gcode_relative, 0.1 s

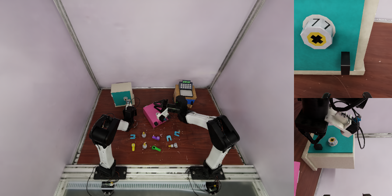R 386 11 196, 31 94 -13, 12 10 99, 31. L 461 216 75, 92 14 -36, 15 -99 1, 34. Camera -112 59 873, 64 1 -77, 0 -100 -2

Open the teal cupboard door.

T1 G91 G1 X0.0 Y0.0 Z0.0 A0.0 B0.0 C0.0 S31.5
T2 G91 G1 X0.2 Y0.1 Z0.4 A0.0 B0.0 C0.0 S33.7
